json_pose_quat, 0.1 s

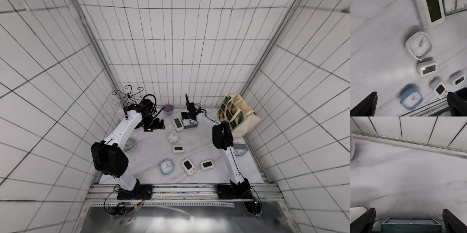R 599 -62 58, 66 13 -74, 20 -98 0, 93. L 340 178 203, 12 -36 -93, -6 -93 35, 92. Camera -54 60 800, 65 0 -76, 0 -100 0
{"right": {"position": [0.599, -0.062, 0.058], "rotation": [0.035, -0.928, -0.092, -0.360], "gripper": 0.093}, "left": {"position": [0.340, 0.178, 0.203], "rotation": [0.180, 0.981, -0.020, 0.067], "gripper": 0.092}}

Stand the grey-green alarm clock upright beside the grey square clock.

{"right": {"position": [0.615, -0.062, 0.057], "rotation": [0.034, -0.929, -0.095, -0.356]}, "left": {"rotation": [0.180, 0.981, -0.021, 0.068], "gripper": 0.093}}
